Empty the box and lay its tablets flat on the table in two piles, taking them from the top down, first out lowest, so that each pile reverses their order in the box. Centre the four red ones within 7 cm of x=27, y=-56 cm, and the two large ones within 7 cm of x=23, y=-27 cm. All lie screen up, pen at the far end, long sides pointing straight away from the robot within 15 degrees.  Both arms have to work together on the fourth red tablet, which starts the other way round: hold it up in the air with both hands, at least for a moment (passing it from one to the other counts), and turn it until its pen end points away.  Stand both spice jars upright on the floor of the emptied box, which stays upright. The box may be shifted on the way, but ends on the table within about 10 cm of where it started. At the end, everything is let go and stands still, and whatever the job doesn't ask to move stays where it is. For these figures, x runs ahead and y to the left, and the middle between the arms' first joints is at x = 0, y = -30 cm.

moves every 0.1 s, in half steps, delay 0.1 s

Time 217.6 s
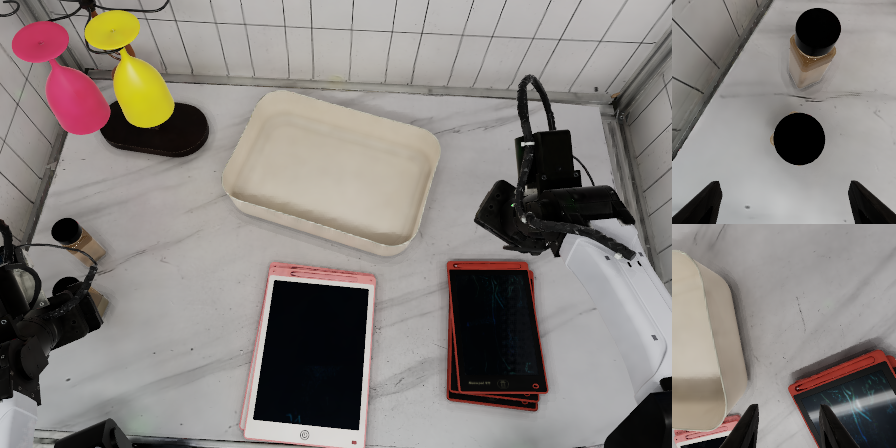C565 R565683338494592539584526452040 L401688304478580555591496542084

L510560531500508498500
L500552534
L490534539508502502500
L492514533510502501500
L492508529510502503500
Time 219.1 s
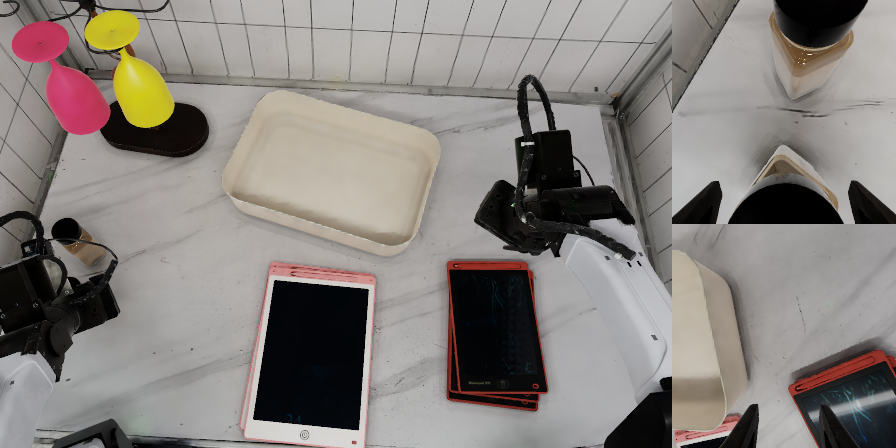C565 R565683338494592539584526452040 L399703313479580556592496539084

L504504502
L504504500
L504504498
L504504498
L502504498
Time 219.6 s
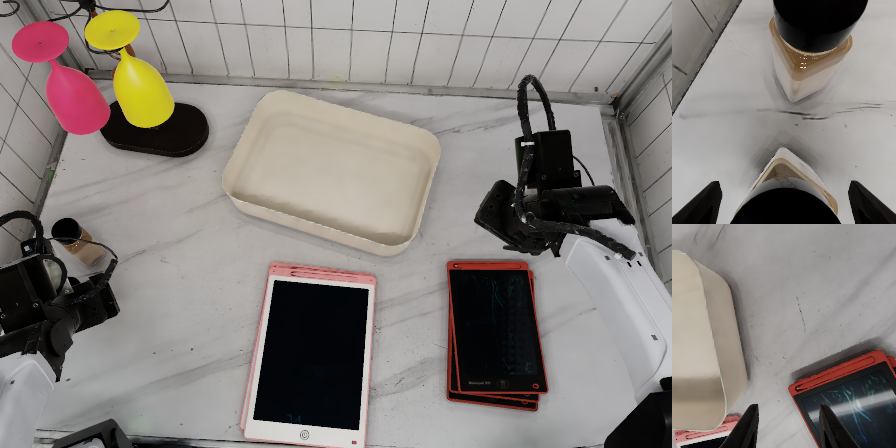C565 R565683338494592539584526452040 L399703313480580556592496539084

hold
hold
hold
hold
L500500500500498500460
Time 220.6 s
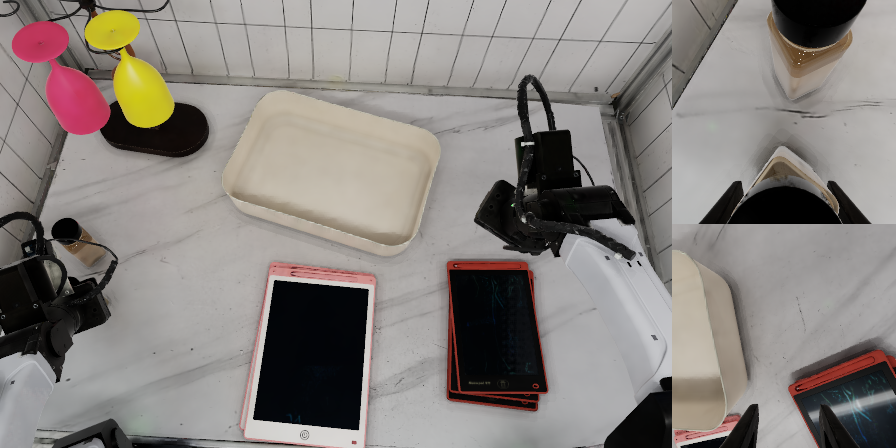C565 R565683338494592539584526452040 L399703313480581556592496539054

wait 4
L504462494
L507424488
L519390487500502500490
L526368496504504502490
L550396507502510500490
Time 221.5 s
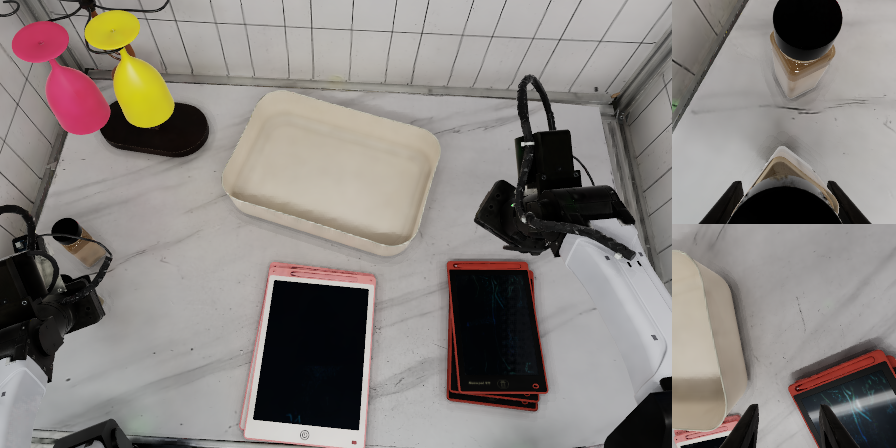C565 R565683338494592539584526452040 L401690313481580557593495537054

L567434508496512498490
L575458512494514498490
L549470509496506500490
L541460518502504502490
L548452525504506502490
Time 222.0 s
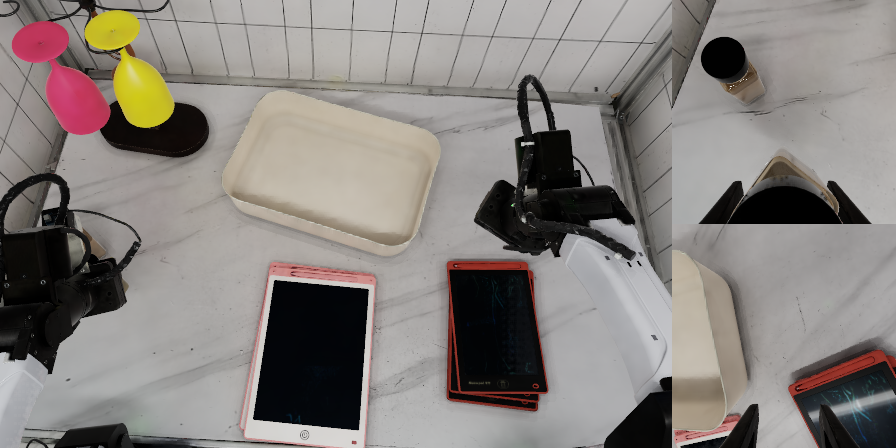C565 R565683338494592539584526452040 L415683315490582556597495525054

L562444536506510502490
L546450531508506502490
L544452529508504502490
L548450527506506504490
L564444536506512502490
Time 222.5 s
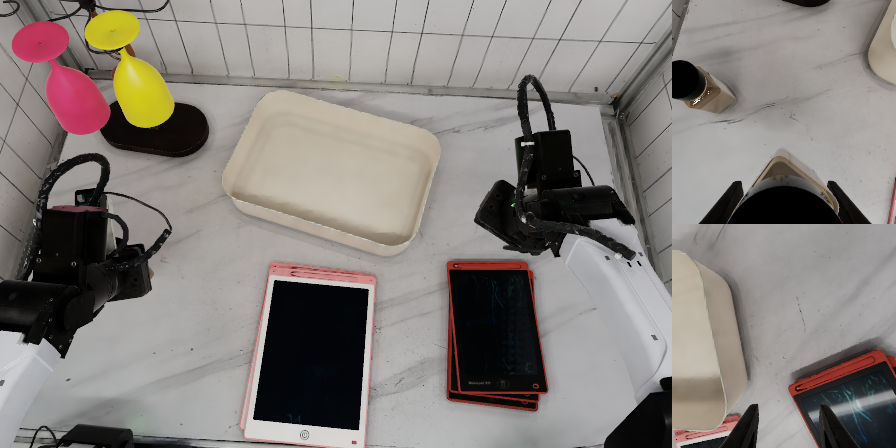C565 R565683338494592539584526452040 L429678321497583556599496512054

L546450531508506502490
L544454529508506502490
L552458529508508502490
L568454536508512502490
L550456531508508500490
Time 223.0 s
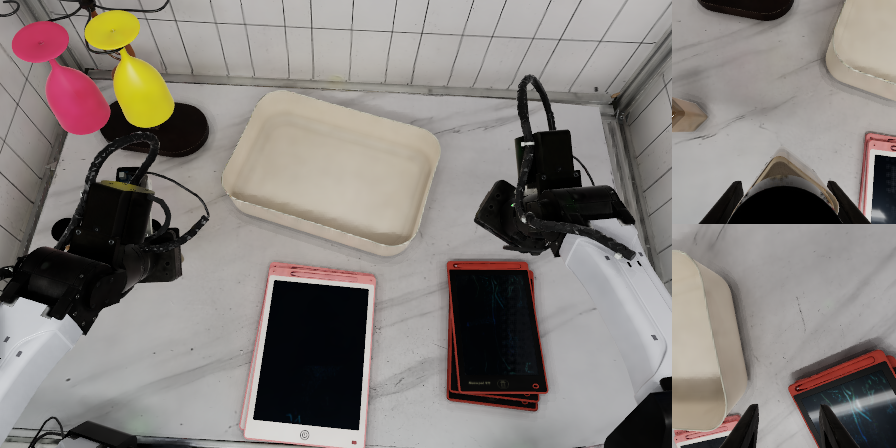C565 R565683338494592539584526452040 L441674326502583556600496502054

L550458533508506500490
L554462535508508502490
L572462540508514502490
L556466531508510500490
L554466533508510500490
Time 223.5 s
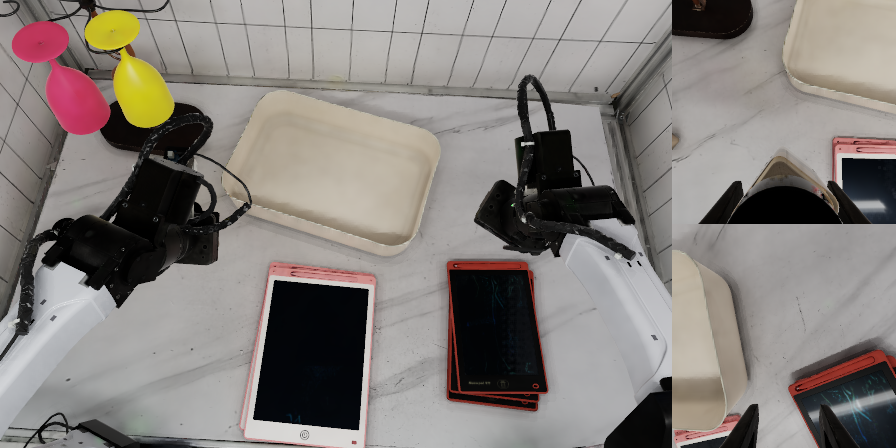C565 R565683338494592539584526452040 L454671331508583555600496492055

L560464537510510499490
L577464544510514497490
L560470535510510497490
L560468537510512497490
L566466540510514497490
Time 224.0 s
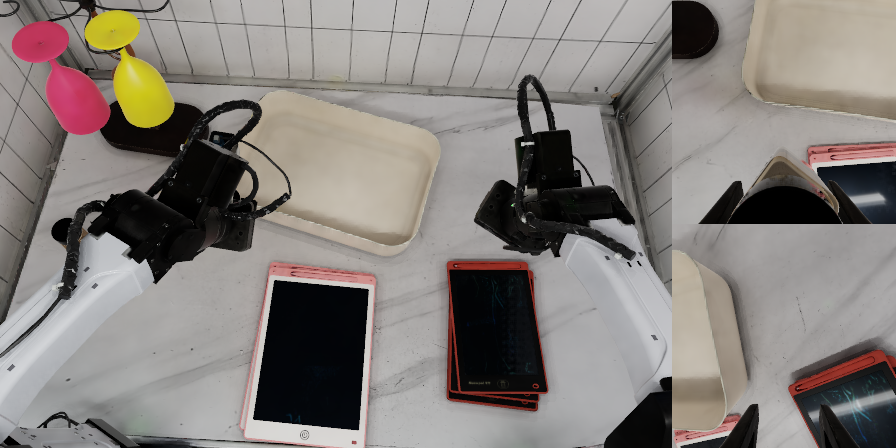C565 R565683338494592539584526452040 L465671336512583554599496483055

L585462545510518497490
L566468534510514497490
L564472534508516498490
L565474542508518498490
L579472553508522498490
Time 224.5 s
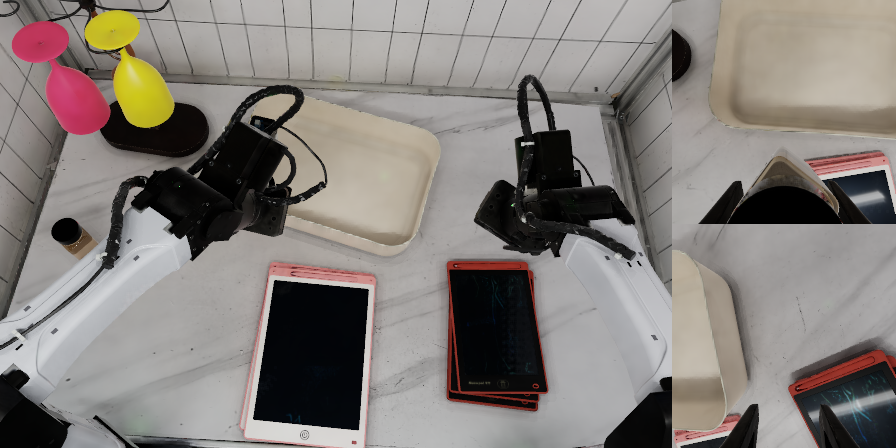C565 R565683338494592539584526452040 L478669343517583554597496474055

L564476538508520498490
L557480543506520498490
L553482553506522498490
L562482572508524496490
L547486555506520498490
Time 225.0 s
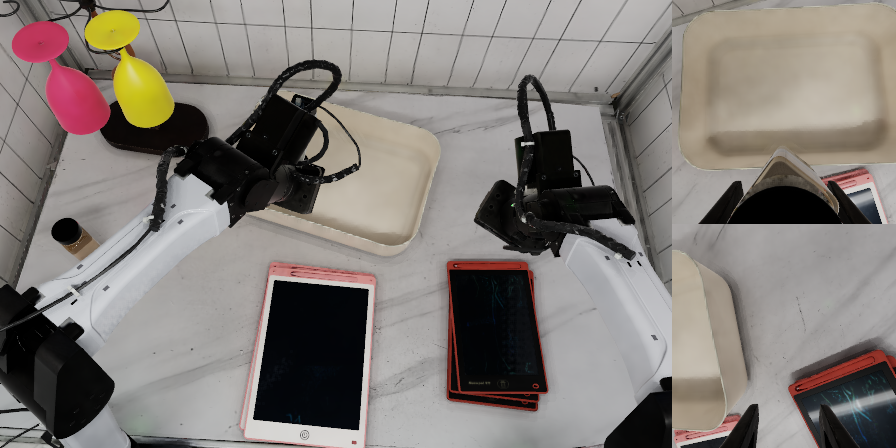C565 R564683338494592539584526452040 L491670353524582551593496463055

L541492554506520498490
L540492562506520498490
L546492575506522496490
L533492558506518498490
L524516541504516500490
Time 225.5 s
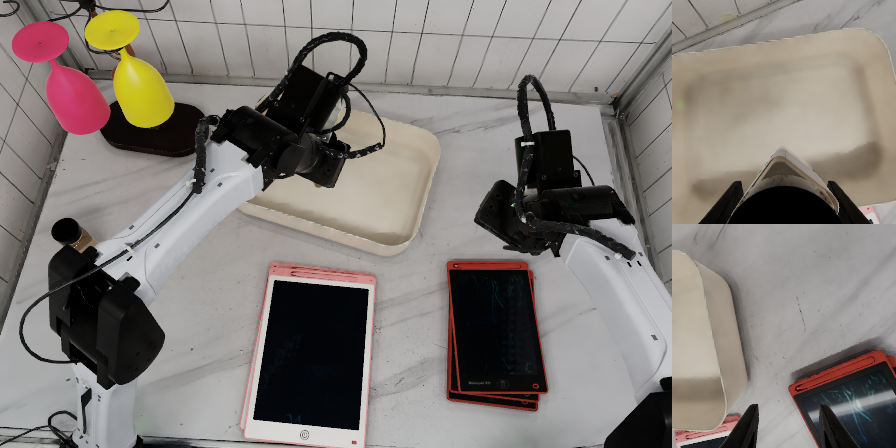C565 R564683338494592539584526452040 L499674366530582549588496453055

L520534531502514500490
L526548539504514498490
L524560539506510496490
L518560531510508493490
L513552521512506493490
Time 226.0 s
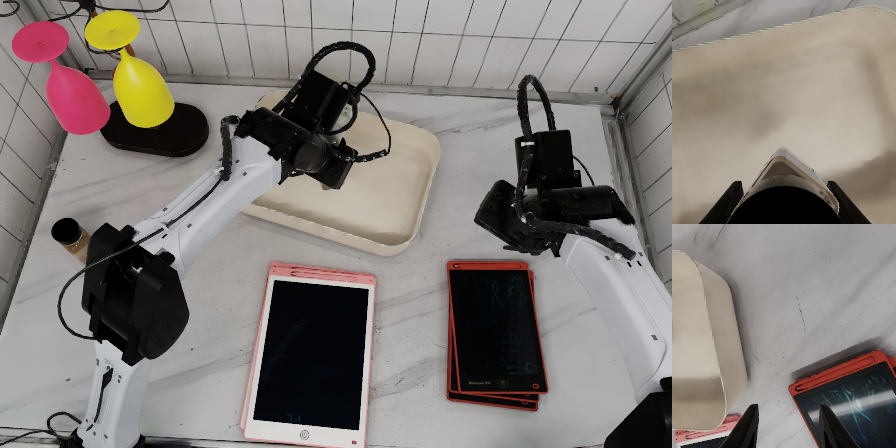C565 R564683338494592539584526452040 L501690368531585543585496447055

L511536521512504493490
L513518525514502491490
L516508529516502491490
L511512523512502491490
L509506521510502493490
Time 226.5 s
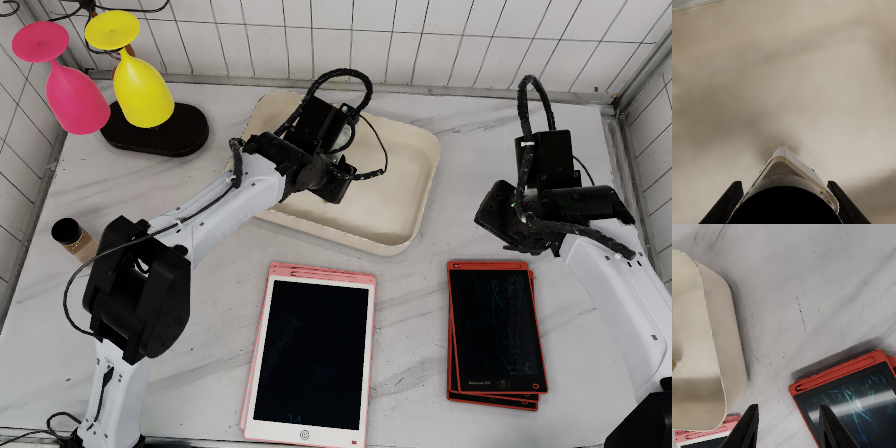C565 R564683338494592539584526452040 L502698369532583545584496447055

L509506520508502496490
L507504520508502496490
L505508516508502496490
L505510514506502496490
L505510514506500496490
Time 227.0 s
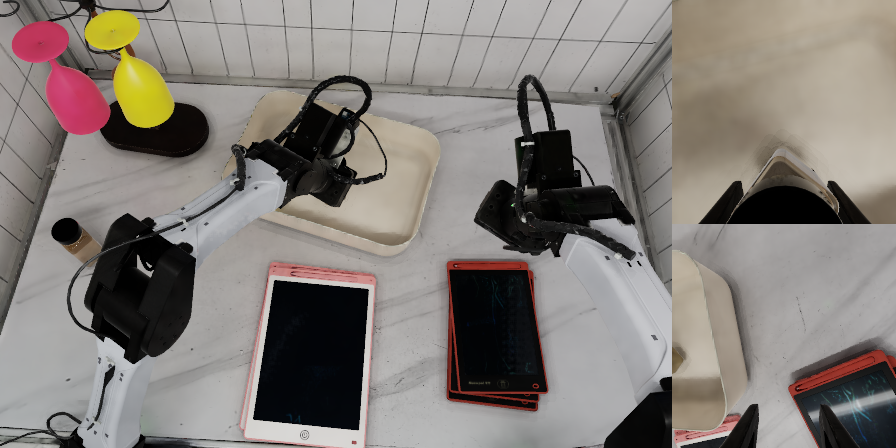C565 R564683338494592539584526452040 L502702369533583545584496446055

L505504516506500496490
L505498516506500496490
L505498514506500498490
L503498514
L503498512
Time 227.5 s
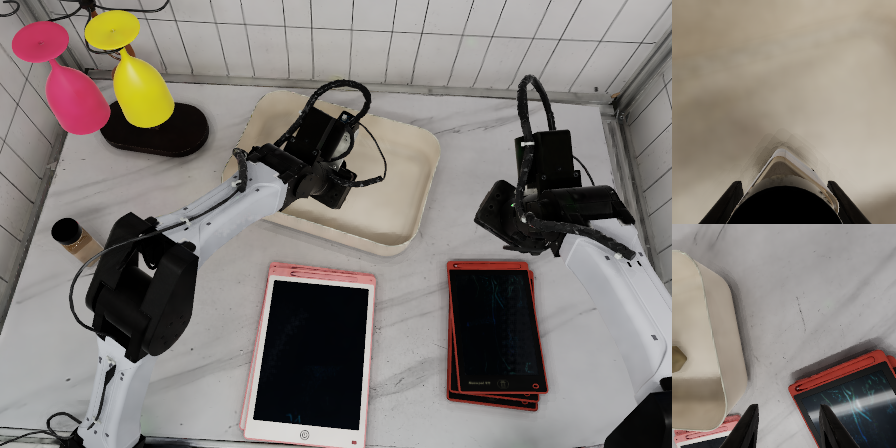C565 R564683338494592539584526452040 L502702369534582546584496446055

L503498512
L503498512
L503498510
L500496508
L500498506
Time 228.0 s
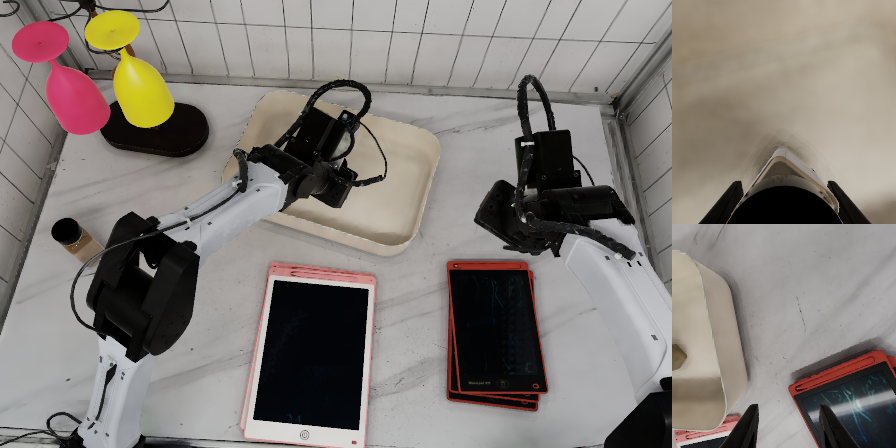C565 R564683338494592539584526452040 L503702370534581547584496446055

L500498504
hold
hold
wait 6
L500498500500500500531
L500498498500500500531
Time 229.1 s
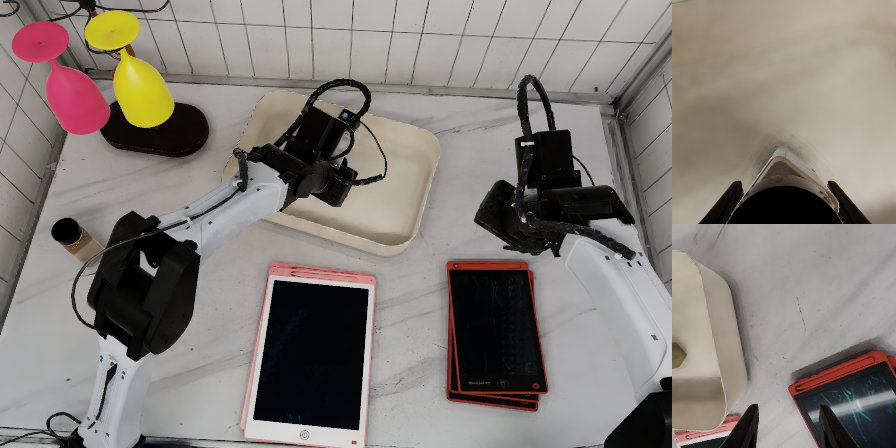C565 R564683338494592539584526452040 L503702371534581548584496446058

L500498498500500500526
L498502496
L498502496
L498502496
L485464475
L469426452
L452394429
L443364421502498498500
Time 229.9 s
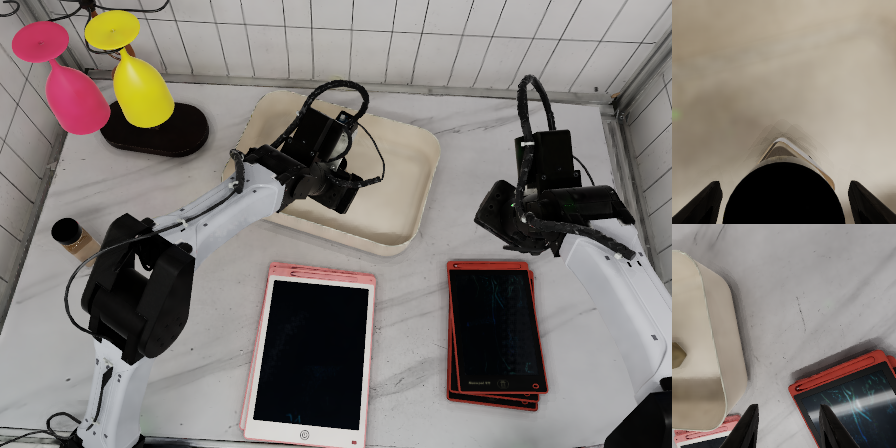C565 R564683338494592539584526452040 L500698366534582546584496446084

L435390424502492498500
L428440426498486500500
L419488425492480502500
L441510445492482504500
L441504451496480502500
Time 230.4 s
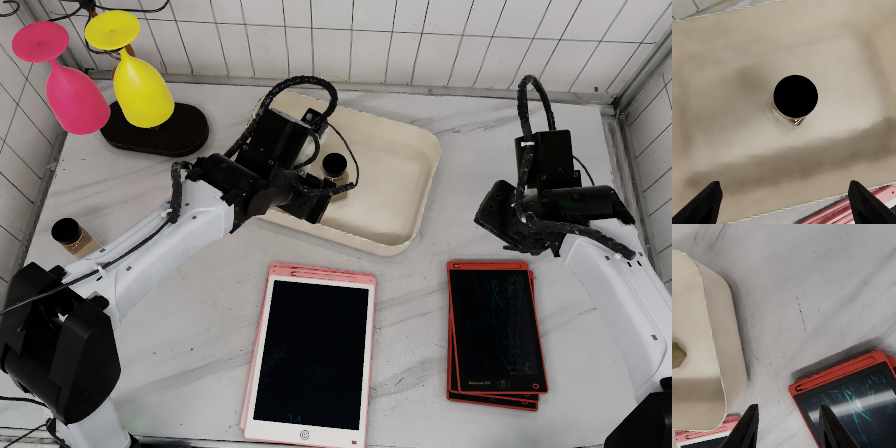C565 R564683338494592539584526452040 L488684353532581549587496451084

L439492453500478500500
L425488442502474498500
L444480463504478498500
L444480463506476498500
L442488459504476498500
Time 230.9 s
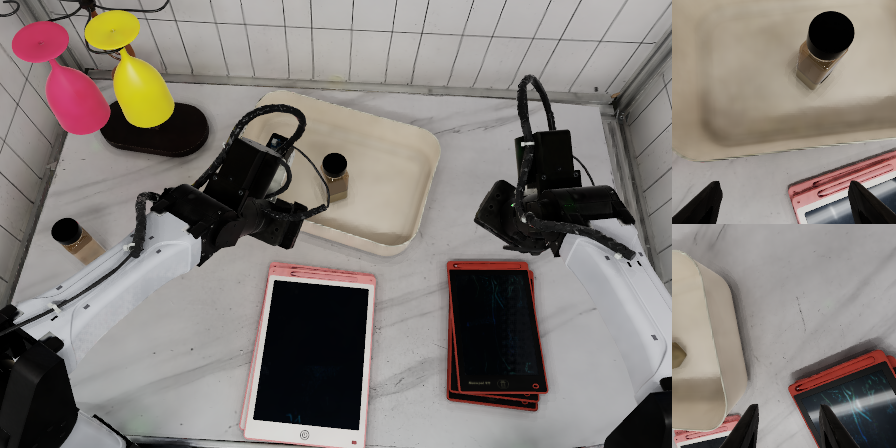C565 R564683338494592539584526452040 L477684344526581552592496461084

L425500442500472500500
L442494459502478498500
L442492459502478498500
L435498452500476500500
L422502440500472500500
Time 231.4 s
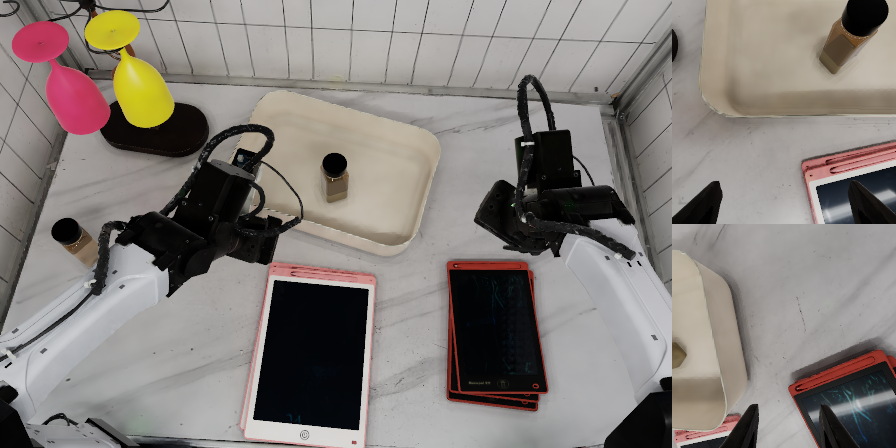C565 R564683338494592539584526452040 L465683335520581556596495472084

L439498453500478500500
L437500456500478500500
L431506454498476502500
L417512443496472502500
L435506456496478502500
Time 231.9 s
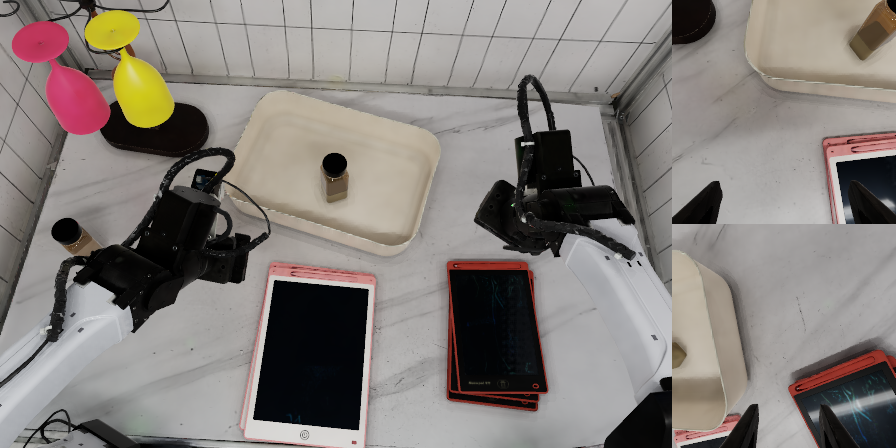C565 R564683338494592539584526452040 L453682327513580559599495485084

L432506462496478502500
L424512466496476502500
L405518459494472504500
L432514466494480502500
L434512476496482502500
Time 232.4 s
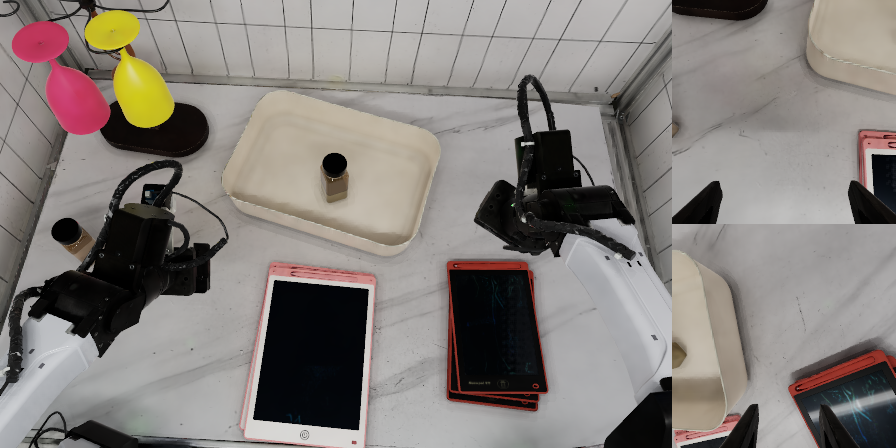C565 R564683338494592539584526452040 L440682323504579561600495500084

L429514482494482502500
L411518483494480502500
L441512485496488502500
L447512491496492500500
L444512499496492500500
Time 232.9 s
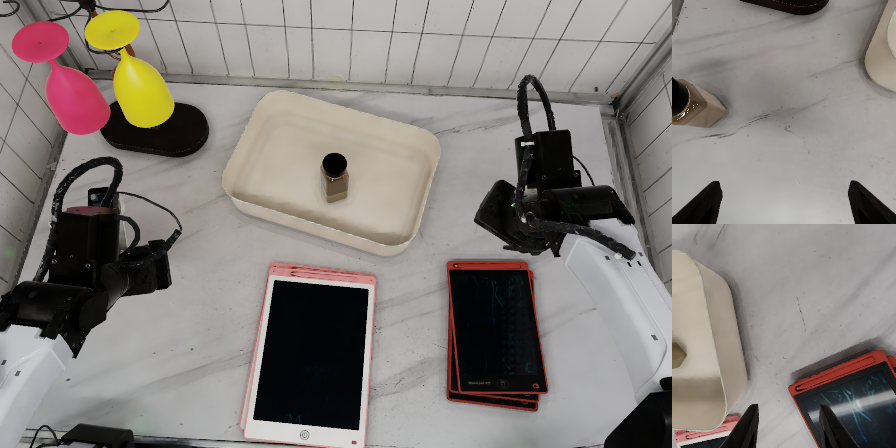C565 R564683338494592539584526452040 L424683323495580560599495514084

L422514507496486500500
L448512507498492500500
L453508513500492500500
L445502519502492500500
L431500522502486500500
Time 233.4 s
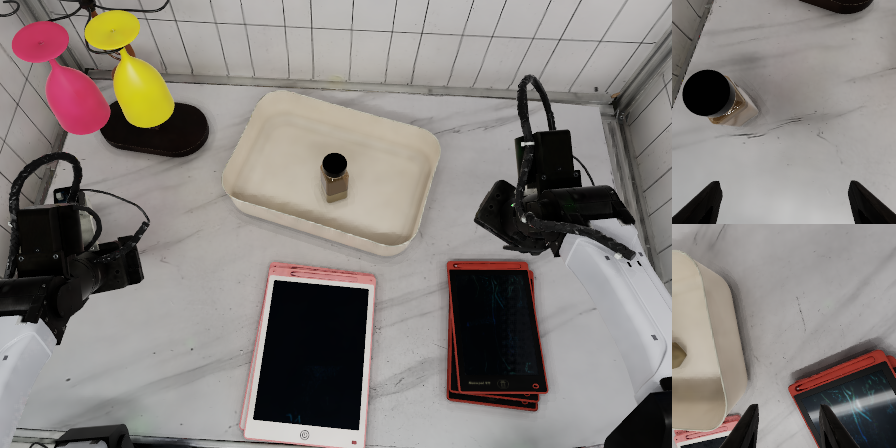C565 R564683338494592539584526452040 L410687324487582556596496527084

L445496521504490500500
L459490520506494500500
L465490520506496500500
L465490518506494500500
L469492516504496500500
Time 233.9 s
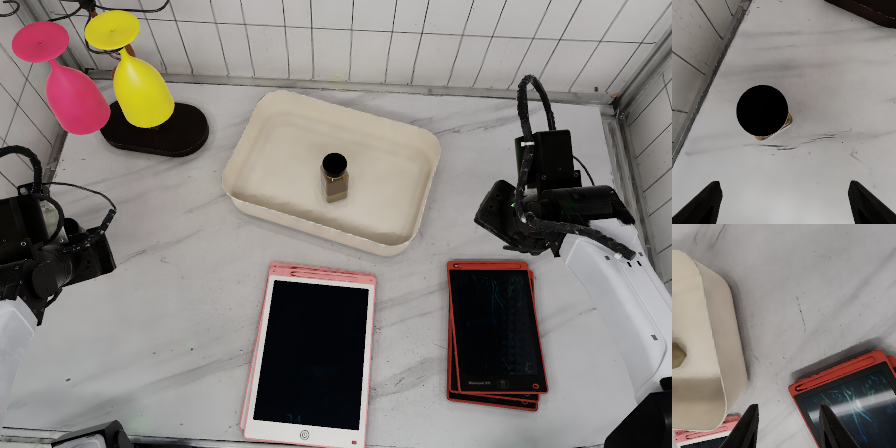C565 R564683338494592539584526452040 L400687327483582555594496534084

L477492513504498500500
L481492513504498500500
L485492513
L485492511504498500500
L485492511
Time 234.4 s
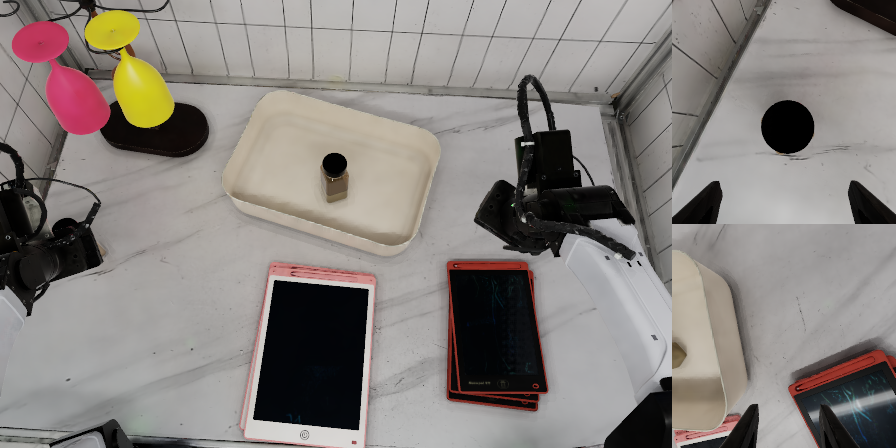C565 R564683338494592539584526452040 L396687328482582555593496537084

L485492511504498500500
L491492511
L496492508
L500492506
L500492506
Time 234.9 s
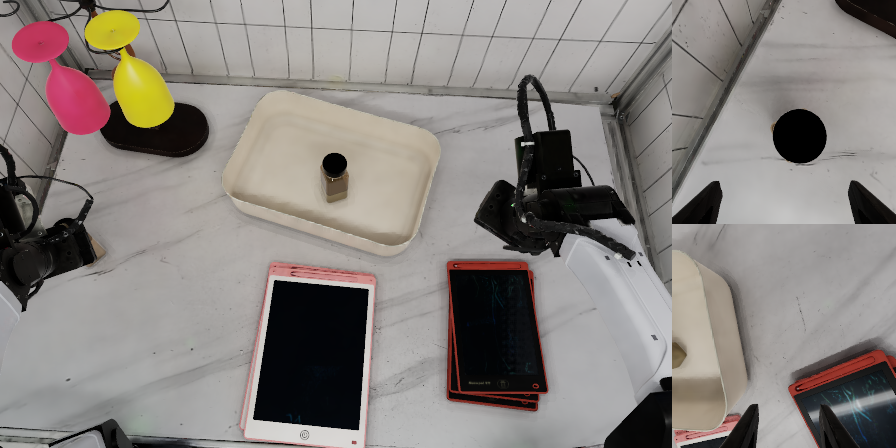C565 R564683338494592539584526452040 L394687329481581555592496538084

L500492506
L500492506
L500494506
L500496504
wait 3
L507522510500502500500
L515544517500506500500
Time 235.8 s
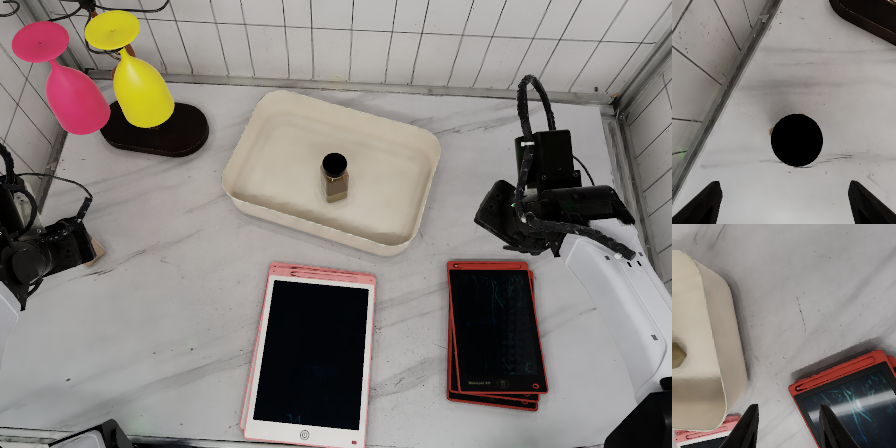C565 R564683338494592539584526452040 L394686330481581556593495538084

L511562525500506500500
L507568524
L502556526
L501532520
L503526516
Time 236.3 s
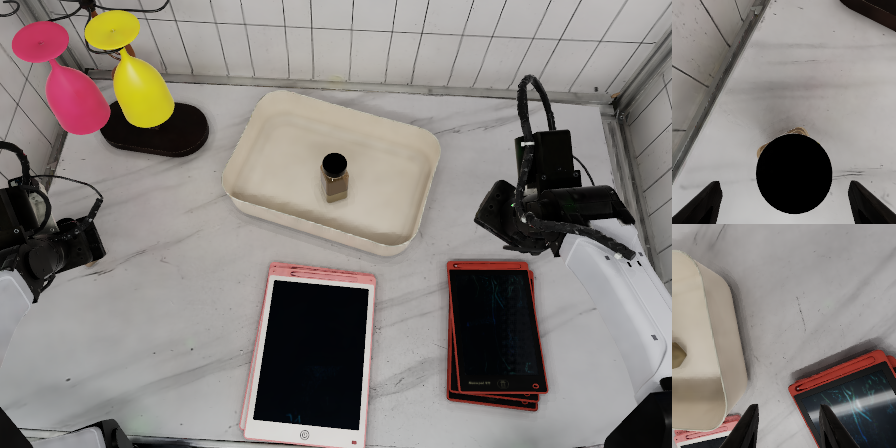C565 R564683338494592539584526452040 L393696335482581556593495537084

L505528512
L506534508
L506536504
L508534502
L508532502
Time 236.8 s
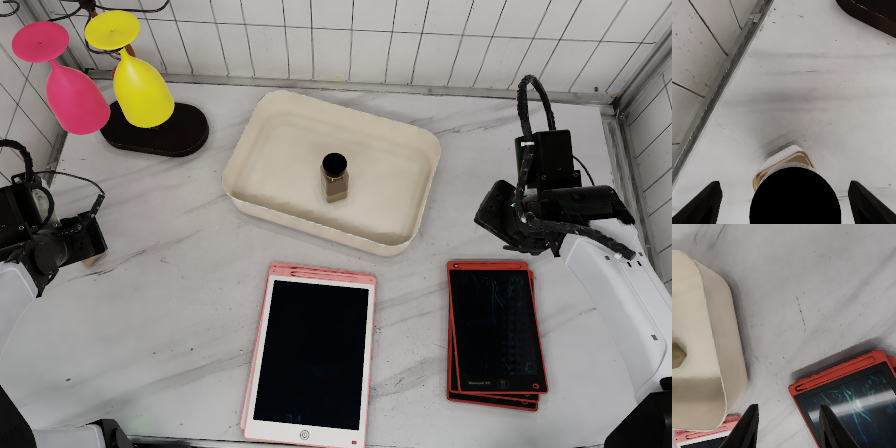C565 R564683338494592539584526452040 L392698338481580558593495536084

L508532502
L508530500
L510526495
L510520493
L512518491
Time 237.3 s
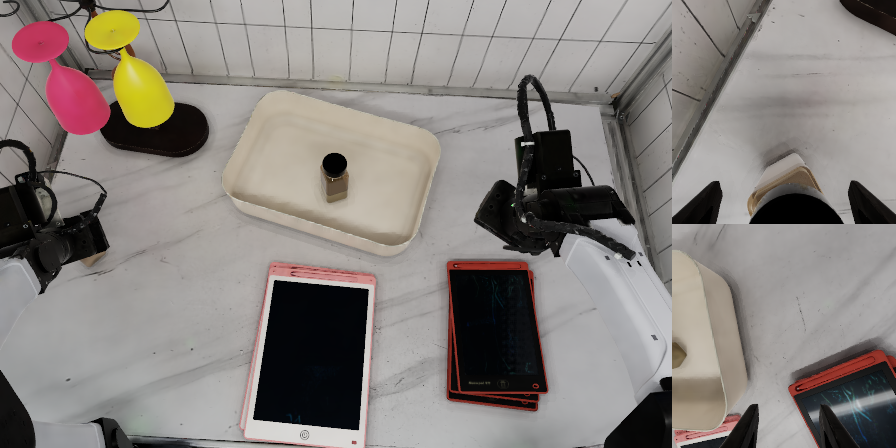C565 R564683338494592539584526452040 L391700340481579558593495536084

L511518489494502498500
L511520489494502498500
L511520487494502498500
L511518489494502498500
L510512491
L504506496
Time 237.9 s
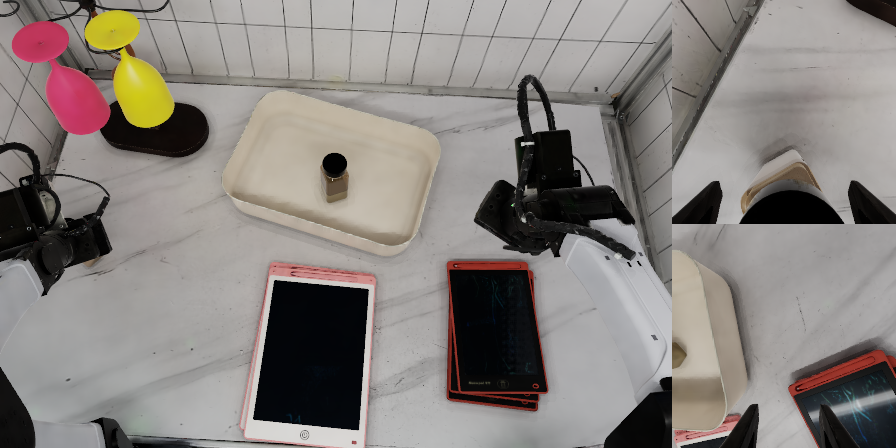C565 R564683338494592539584526452040 L392702339482580557593495536084

L502504496
L500502496
hold
hold
L500500498500500500460
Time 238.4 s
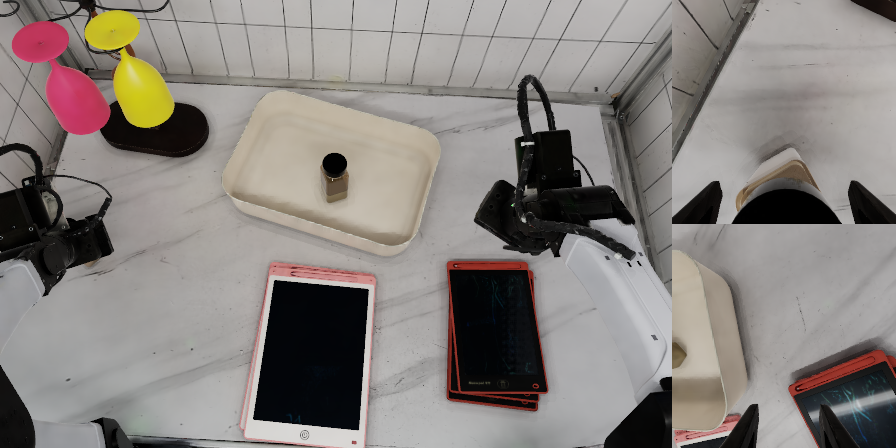C565 R564683338494592539584526452040 L392703339483581557593495535084

L500500498500500500460
L500500498500500500460
L500500498500500500460
L500500498500500500460
L500500498500500500460
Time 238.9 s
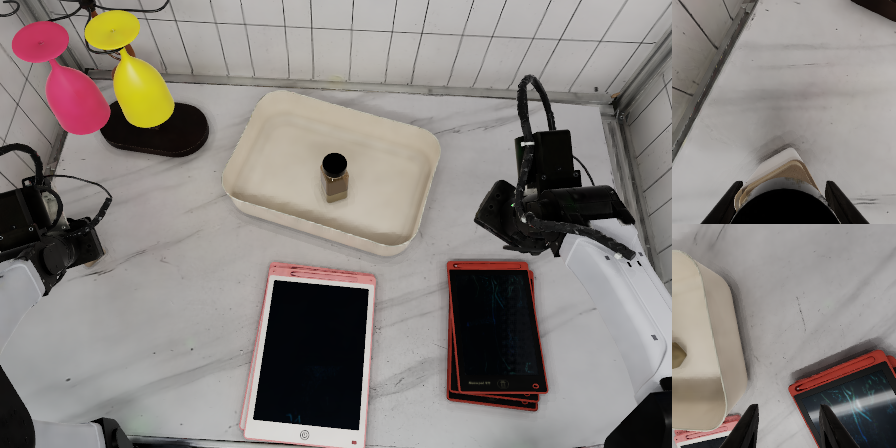C565 R564683338494592539584526452040 L393703339483581557593495535053

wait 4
L502462492
L505422484
L519386485500502500490
L530356498506506502490
L551372517510510503490
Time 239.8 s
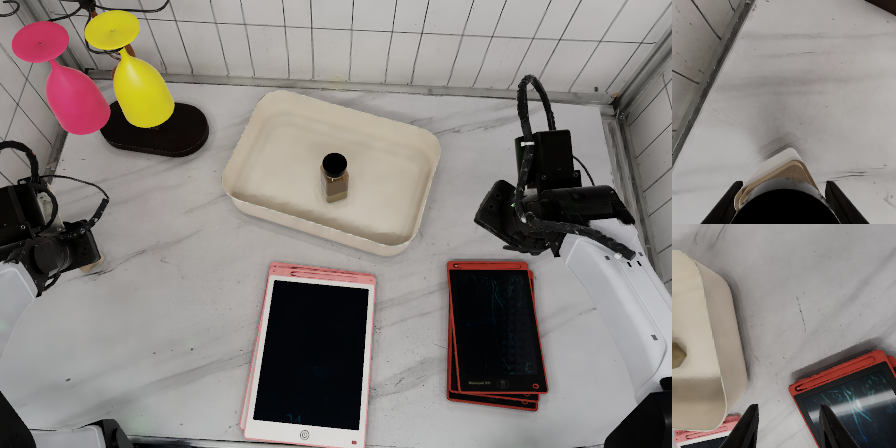C565 R564683338494592539584526452040 L395692335484582554594496533053

L569408518506514502490
L577440516502514500490
L555454513502508500490
L549442521506504500490
L554432529510506501490
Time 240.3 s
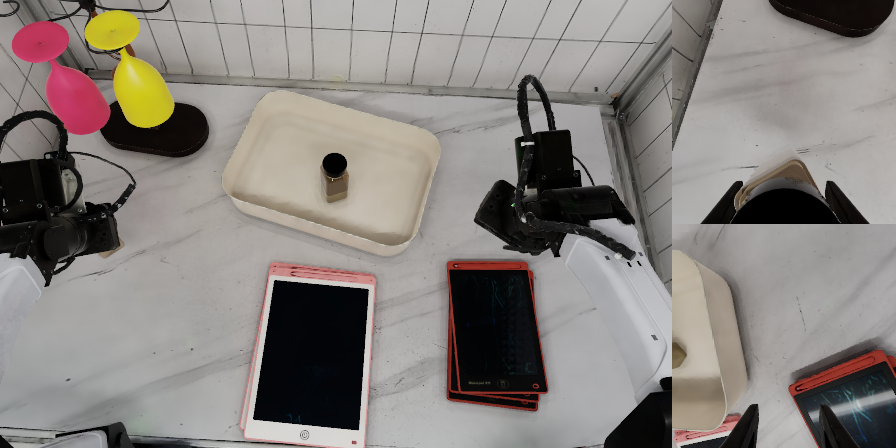C565 R564683338494592539584526452040 L410684336492584554598496521053

L568424536512508501490
L552436531512506499490
L552444529510504499490
L556450529508506500490
L570446534508508500490
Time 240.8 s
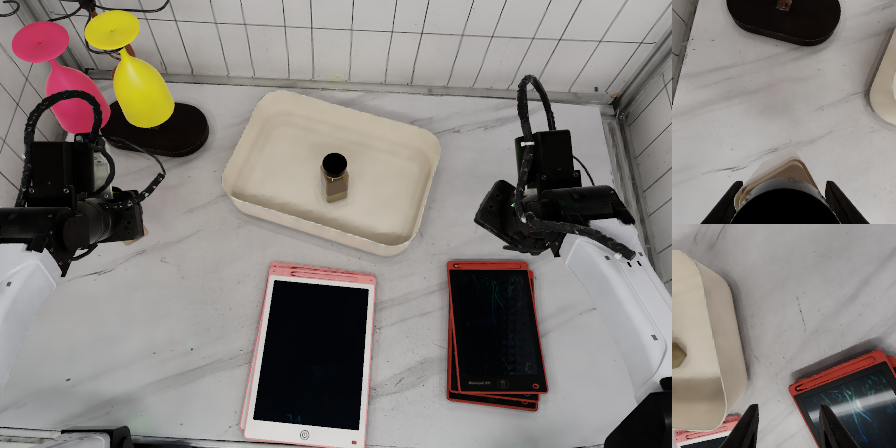C565 R564683338494592539584526452040 L423676339497583555599497510053

L558448531510506499490
L556452531510504499490
L560456531510506499490
L576456536510508499490
L562458534510506497490
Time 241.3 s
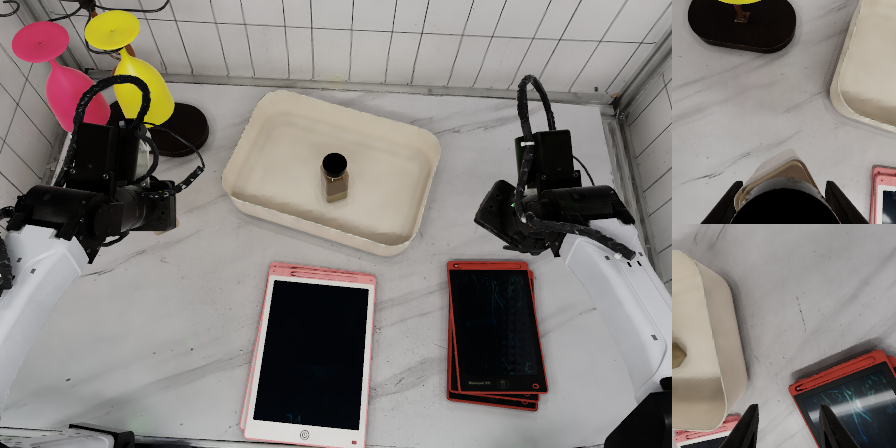C565 R564683338494592539584526452040 L438672342503584555600497499053

L562460534510504497490
L564464534510506497490
L580464537512508497490
L568466534512506497490
L566466536512506497490
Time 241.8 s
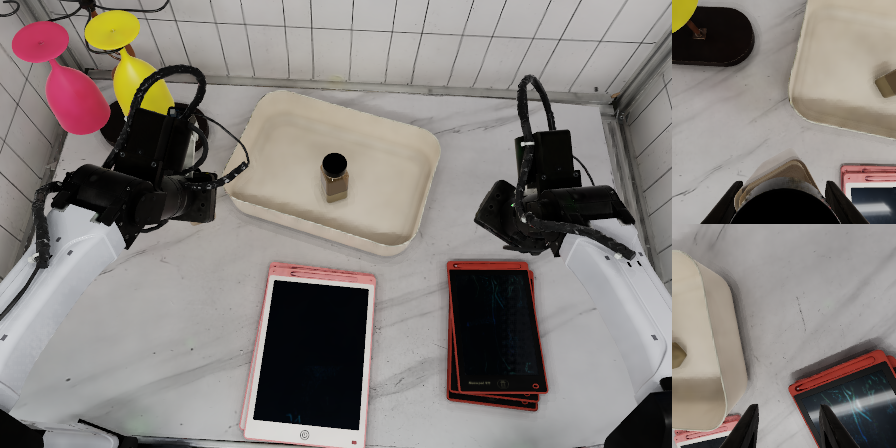C565 R564683338494592539584526452040 L453671345509584554599497488053

L567464542512506497490
L581464547512510495490
L566466540512508495490
L557472553510508495490
L552476567510510495490
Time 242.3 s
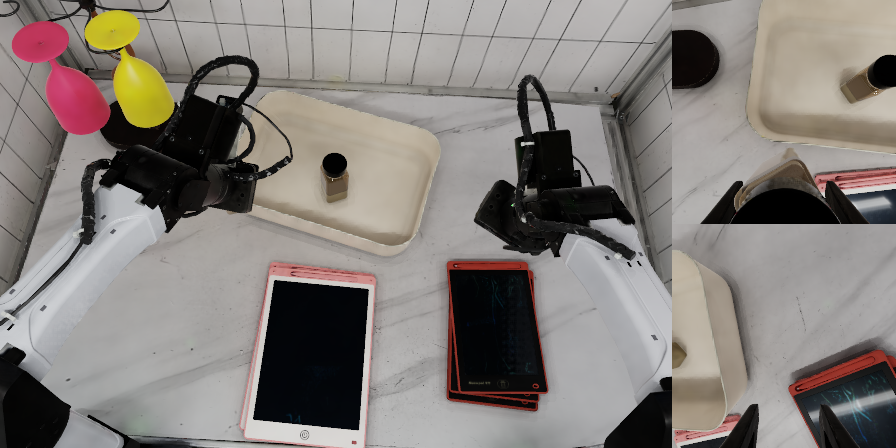C565 R564683338494592539584526452040 L465670350514584553598497479053

L561478585510514495490
L552480567510514493490
L548484567510516493490
L546484573510518493490
L550484593512520493490
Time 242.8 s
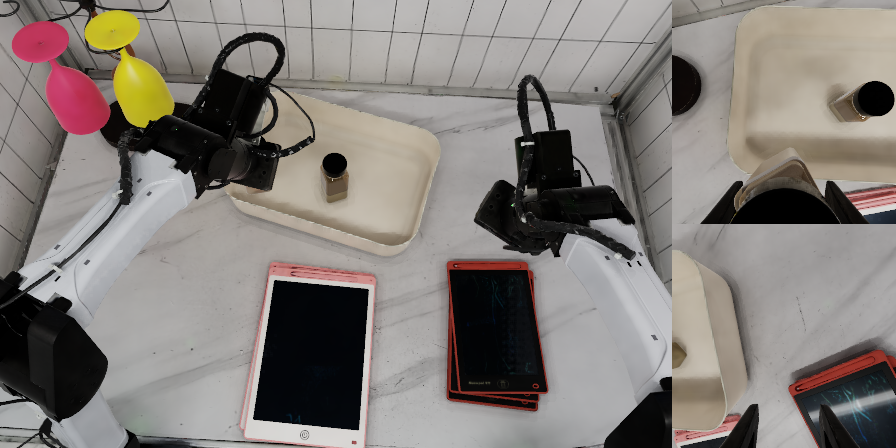C565 R564683338494592539584526452040 L473672362518584551596497472053

L541486580510516495490
L530508564508514496490
L523524557508512496490
L524538565508512494490
L524522561512508493490
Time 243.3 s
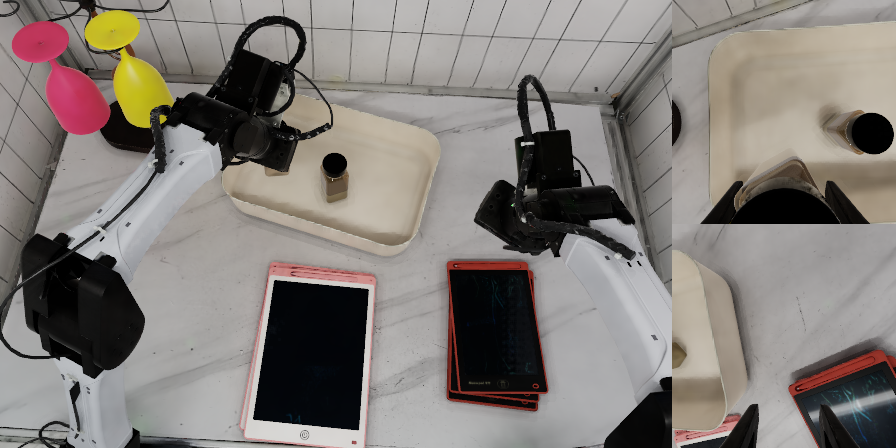C565 R564683338494592539584526452040 L479680372522585548593497463053

L521524551514506491490
L516526539518504491490
L514536535518502491490
L510536531516500491490
L512520535518500491490
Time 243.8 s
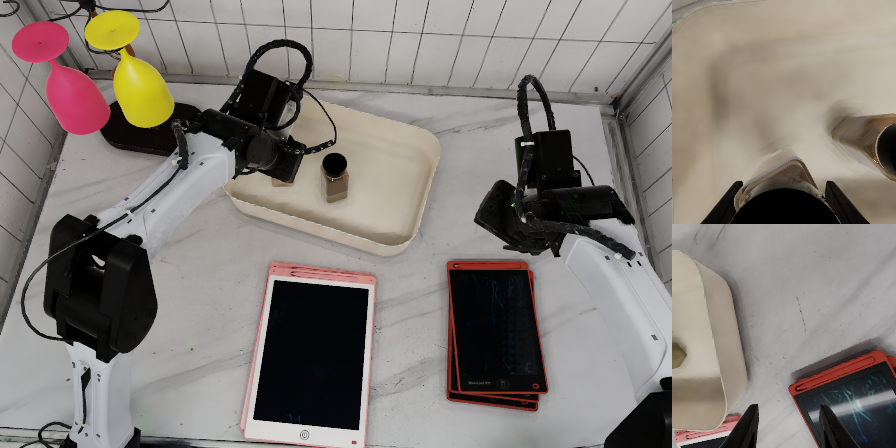C565 R564683338494592539584526452040 L480694373523586545591497460053

L512512541517498489490
L512510539516498491490
L510508535514498491490
L508508532512498493490
L508506528512498493490
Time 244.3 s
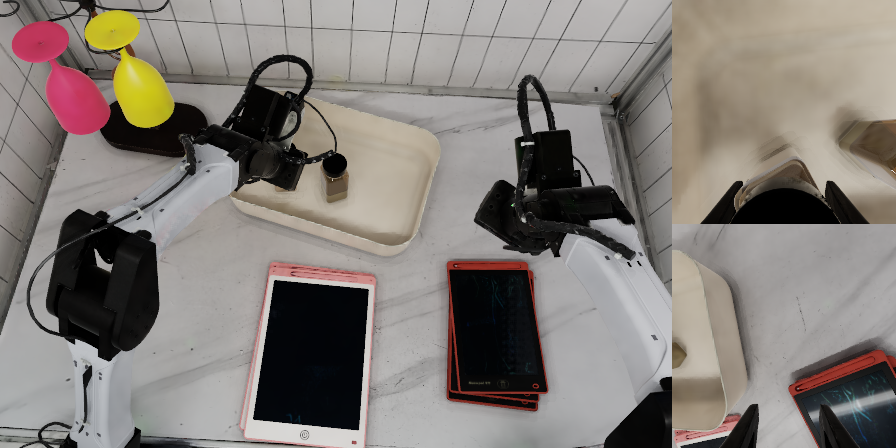C565 R564683338494592539584526452040 L480700375525584548591496460053

L508504528512498493490
L508504528512498493490
L508504530510498493490
L508504530510498493490
L506500528510498493490
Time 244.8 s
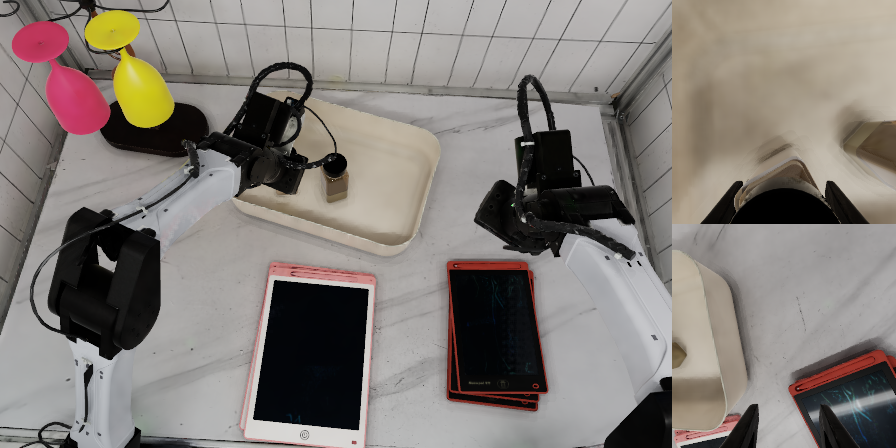C565 R564683338494592539584526452040 L481702375525583549591496460053

L505500524508498496490
L503500522506498496490
L503500520506498496490
L503500520506498496490
L503500520506498496490
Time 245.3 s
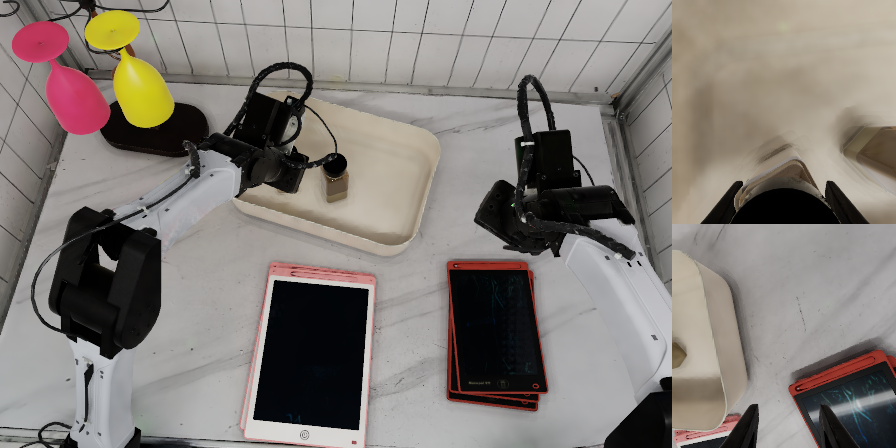C565 R564683338494592539584526452040 L481702376526582551591496460053

L503500518506498496490
L501500512
L500500506
hold
hold
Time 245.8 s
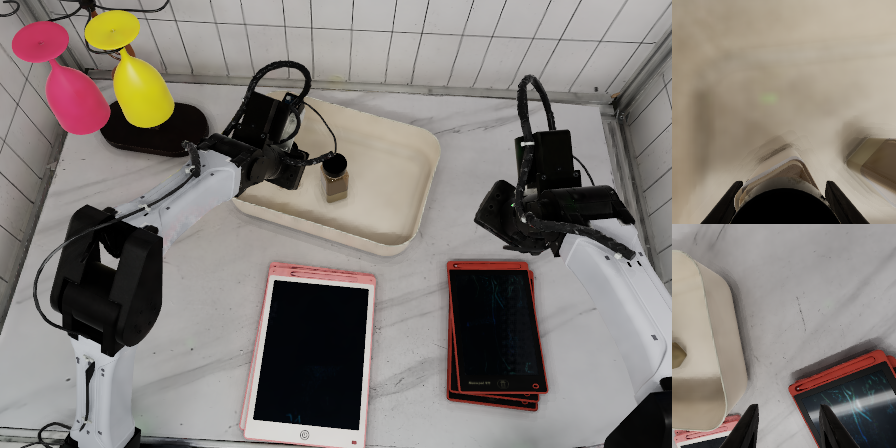C565 R564683338494592539584526452040 L481702378527581553592496460053

hold
L500500500498500500524
L500500500498500500524
L500500500500500500521
hold
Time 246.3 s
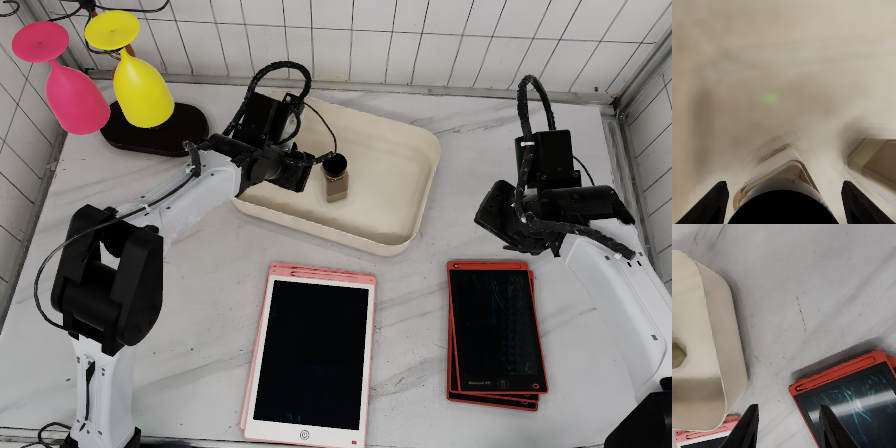C565 R564683338494592539584526452040 L481703378527581552592496460075

L500496500
hold
L489458475
L479420449
L467388422
L461360408
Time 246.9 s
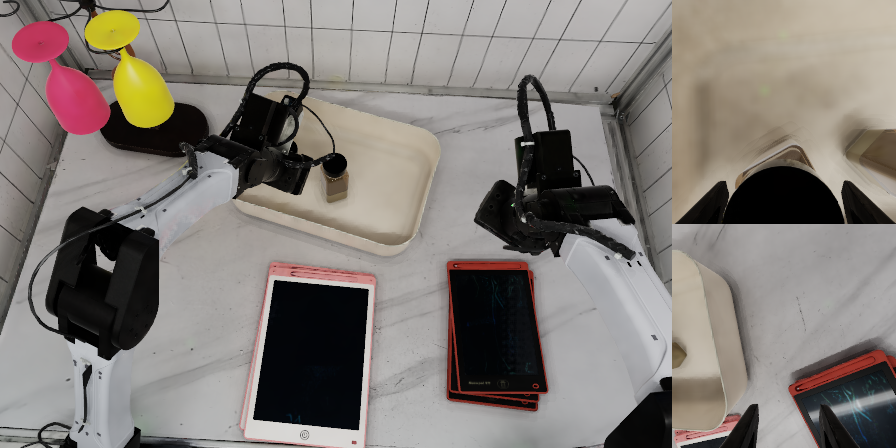C565 R564683338494592539584526452040 L478694372527581552592496460075

L460384406
L458432402
L458474398492500504500
L470498424490500505500
L470492428494500502500
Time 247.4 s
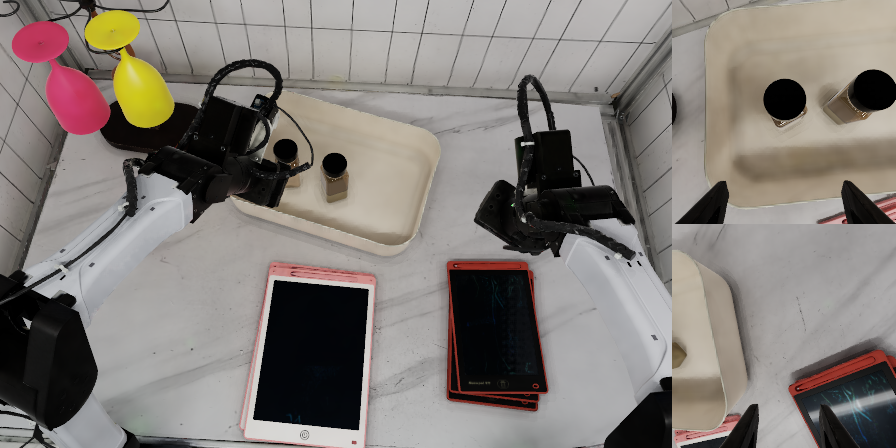C565 R564683338494592539584526452040 L472682357527580553591496460075

L468484424
L463478412
L472472432
L477476441
L479488447
